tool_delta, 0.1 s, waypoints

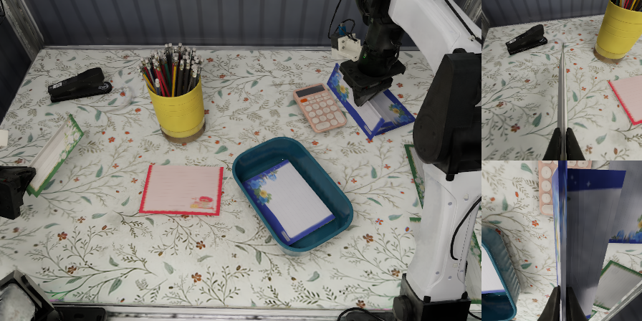R 232 553 536, 0 100 4, 91 -2 42, 5. L -392 561 372, 24 50 83, 96 -1 -28, 4. Camera 704, -1 82 58, 100 2 0

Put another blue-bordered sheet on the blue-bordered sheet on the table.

R507531513500499499495 L499500501499500500496
